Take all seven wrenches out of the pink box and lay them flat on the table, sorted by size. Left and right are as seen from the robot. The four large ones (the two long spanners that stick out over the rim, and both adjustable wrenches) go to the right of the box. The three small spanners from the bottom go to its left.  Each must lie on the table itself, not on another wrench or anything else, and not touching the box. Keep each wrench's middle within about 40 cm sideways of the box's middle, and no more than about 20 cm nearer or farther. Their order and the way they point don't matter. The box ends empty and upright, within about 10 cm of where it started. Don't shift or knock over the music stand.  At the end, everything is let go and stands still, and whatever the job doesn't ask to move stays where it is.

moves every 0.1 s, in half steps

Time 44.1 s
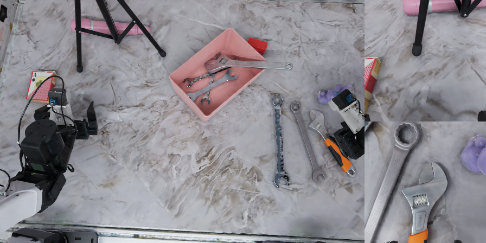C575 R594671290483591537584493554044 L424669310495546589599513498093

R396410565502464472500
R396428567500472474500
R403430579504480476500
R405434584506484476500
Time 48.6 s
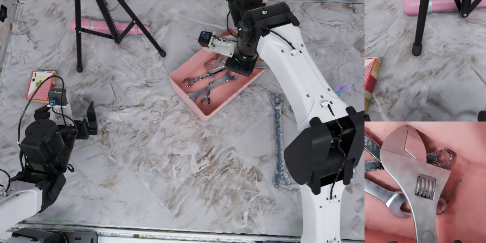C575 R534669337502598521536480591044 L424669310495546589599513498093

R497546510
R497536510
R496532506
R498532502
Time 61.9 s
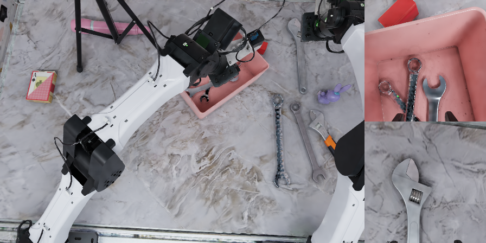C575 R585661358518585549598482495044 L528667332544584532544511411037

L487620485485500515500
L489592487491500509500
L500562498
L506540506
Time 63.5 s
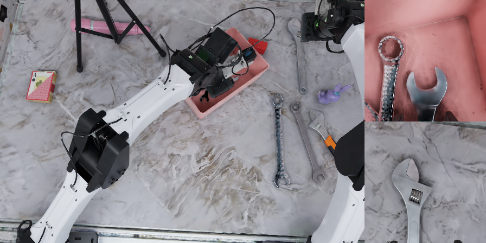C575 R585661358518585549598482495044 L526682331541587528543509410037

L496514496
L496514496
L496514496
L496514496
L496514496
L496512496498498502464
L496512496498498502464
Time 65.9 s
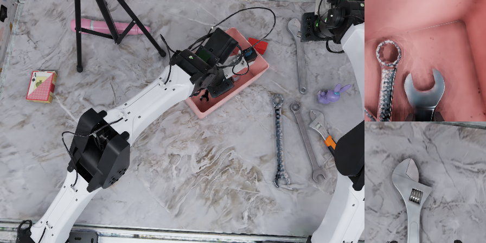C575 R585661358518585549598482495044 L527683331543586528543508410018

L522342525528498474490
L534292534542498461490
L529244544549488455490
L524206553553478448490
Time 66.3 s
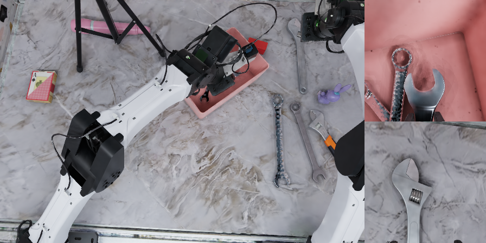C575 R585661358518585549598482495044 L528674332546582535545512412018

L483242539538458461490
L441300518517442479490
L395368493494434496490
L368412479479430509490
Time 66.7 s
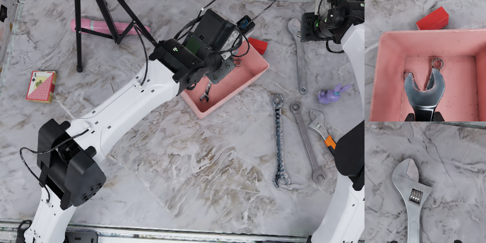C575 R585661358518585549598482495044 L521657334539579547565513425018

L341434462469432520490
L325436455466434524490
L312428452466438526490
L310418450468442526490
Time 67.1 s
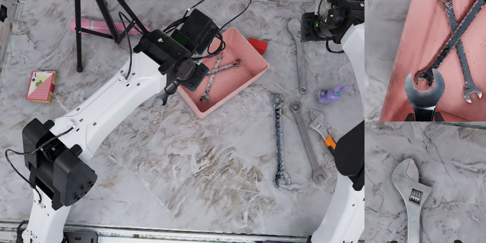C575 R585661358518585549598482495044 L497663326510594532582511444018

L322430448477448520490
L332446447487454515490
L353490456508464501490
L376532472525472490490
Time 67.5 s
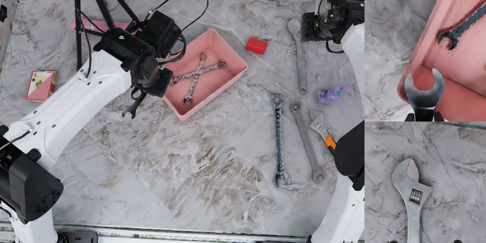C575 R585661358518585549598482495044 L475662319500596527591512460018

L415554492535482484490
L444574504533488484490
L454592509525490490490
L448612501514490497490
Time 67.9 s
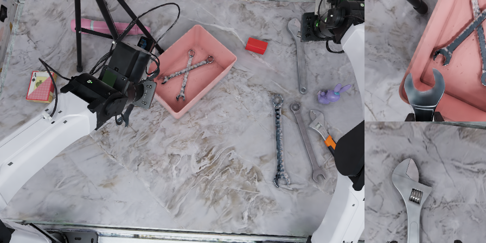C575 R585661358518585549598482495044 L471663320514584552594506465018

L448620495500490506490
L449624483489492513490
L447630463475494520490
L444636446466496524490
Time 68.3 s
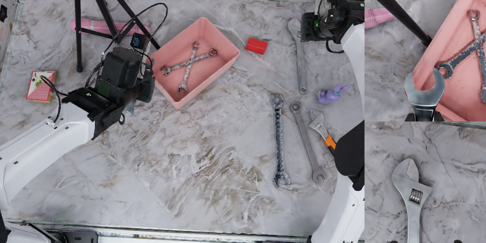C575 R585661358518585549598482495044 L472663328520572567595502469018

L439636432458498527490
L437636422452498529490
L436636416448498531490
L436636412446498532490
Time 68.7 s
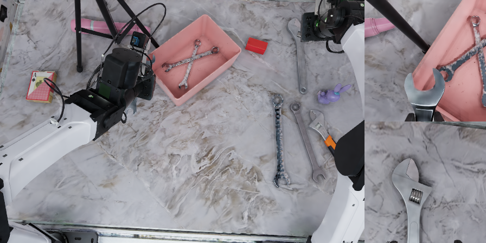C575 R585661358518585549598482495044 L472663330521569570595502470018

L434636412446500534490
L434636410444500534490
L434636410444500534490
L434636410444500534490
L434638408444500534490
L443620420452500529490
L449600431458500525490
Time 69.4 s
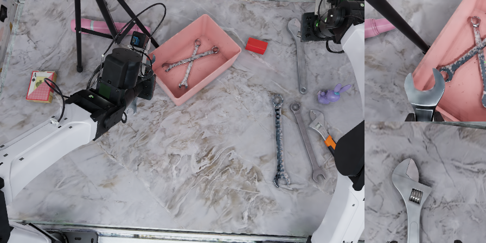C575 R585661358518585549598482495044 L472663330521568570595502470018

L458582445465500520490
L465578450467500518490
L473562462475500516490
L480544473481500511490
L489528483488500507490
L498510494494500502490
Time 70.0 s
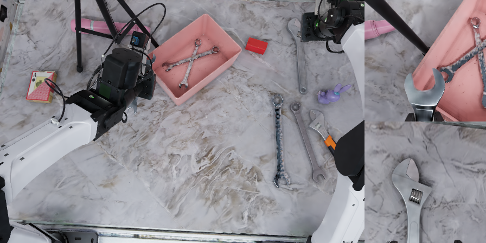C575 R585661358518585549598482495044 L472663331521568571595502470018

L495500492494500502490
L493490490492500505490
L491470487485500509490
L489450485481500511490
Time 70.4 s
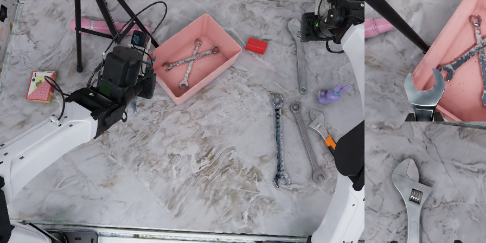C575 R585661358518585549598482495044 L472663330519571568595503470018

L487438479471500516490
L484428477469498518490
L487430481469498518490
L483440479471498518490
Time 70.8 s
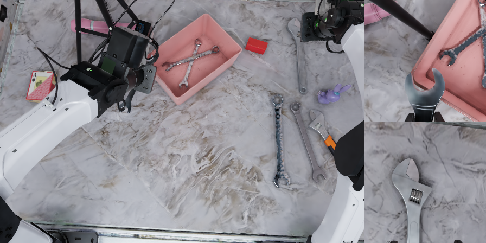C575 R585661358518585549598482495044 L471659328511583554595507469018

L483456479481498513490
L485462481490498507490
L489456489
L498446502508498495490
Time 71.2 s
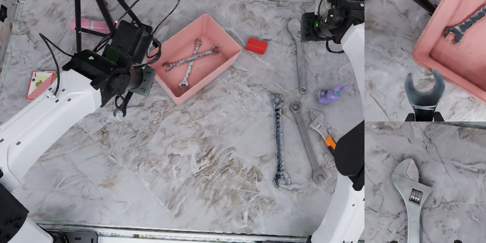C575 R585661358518585549598482495044 L469661324505590544594510468018

L503442510512498493490
L503440512514498493490
L503442512514498493490
L503448512512498493490
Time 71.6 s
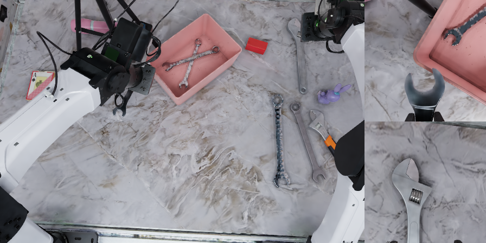C575 R585661358518585549598482495044 L469658325506589545594510468018

L501456508512498495490
L500470506508498495490
L498486502
hold
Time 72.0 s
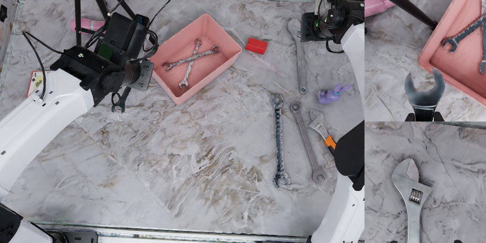C575 R585661358518585549598482495044 L469653325508587548595509469018

L500506502
L500506502
L500504502
L500506502
L500504502
L502504502
L502504502
L502504502
L500504502
L500504502
L500504502
L502504502
L502504500
L487518487
L472530474502500500490
L453550453
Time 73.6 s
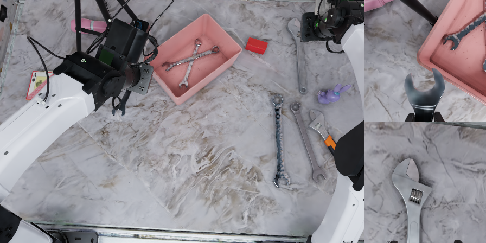C575 R585661358518585549598482495044 L468658323507588547595509469017

L440548442506500500490
L443542456512502495490
L454544469516502493490
L475560486514504493490
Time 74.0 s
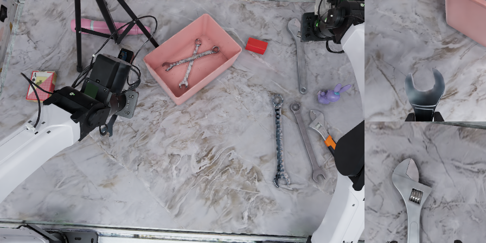C575 R585661358518585549598482495044 L458669314505588548595511470017

L490574495510504493490
L502568504510504493490
L505564508508504495490
L502552506504504496490
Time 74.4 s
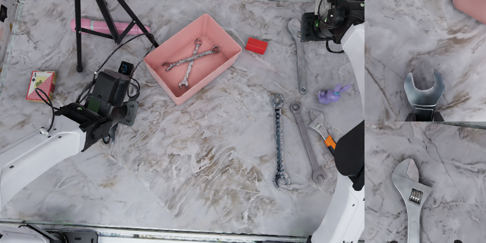C575 R585661358518585549598482495044 L457680313507586551595510470016

L502540502
L500522500502504498487
L498516496500504498486
L495516492498504500486
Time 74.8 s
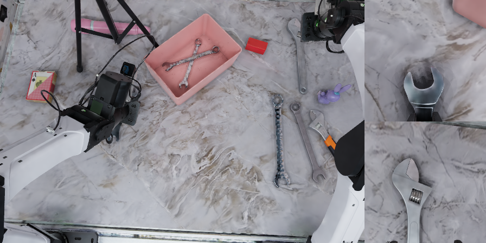C575 R585661358518585549598482495044 L458681315508584553595510470015

L495518488
L493520486494502500490
L493520484494502500490
L493518486494502500490
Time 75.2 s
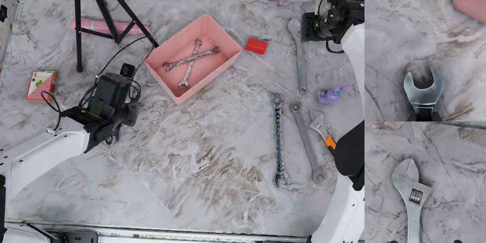C575 R585661358518585549598482495044 L457683314508585553595510470015

L495512490
L500504496
hold
hold
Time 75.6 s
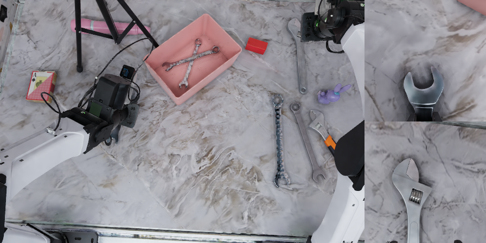C575 R585661358518585549598482495044 L457683314509585552595509469015

hold
L500500498498500500526
L500500498498500500526
L500500498498500502521
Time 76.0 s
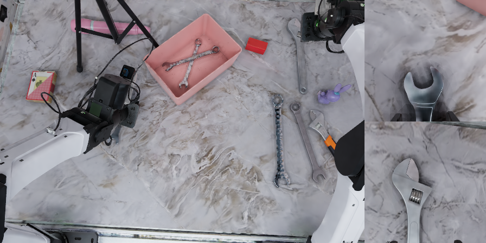C575 R585661358518585549598482495044 L457683314509585552595509469039

L498498498
L498478498
L500456500
L512414503502508500500
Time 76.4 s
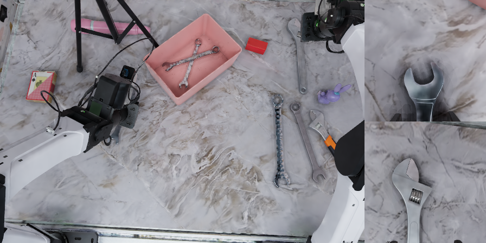C575 R585661358518585549598482495044 L457683313508587549594509469040

L527374508506516498500
L549344513510526495500
L565340510508532495500
L592374502504538498500
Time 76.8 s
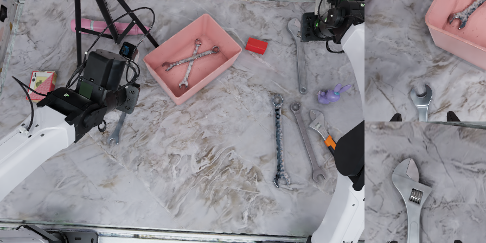C575 R585661358518585549598482495044 L463660319515582555591509460040

L616408492500544500500
L636448493498546502500
L646482498498544502500
L648498502498542502500
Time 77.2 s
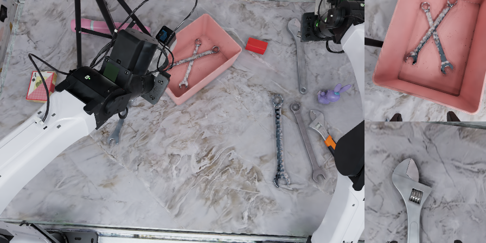C575 R585661358518585549598482495044 L485650320528581552580510441040

L651494504500542500500
L645490510504540498500
L637492511506538496500
L588516502504526498500
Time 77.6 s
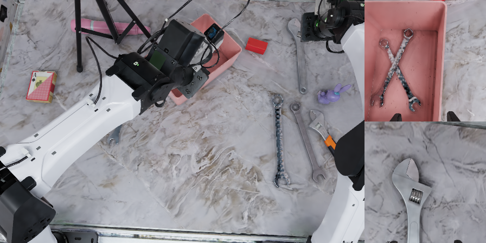C575 R585661358518585549598482495044 L507650323538580547568510427040

L548534497500516500500
L518526495500510500500
L514512499502506498500
L514506499
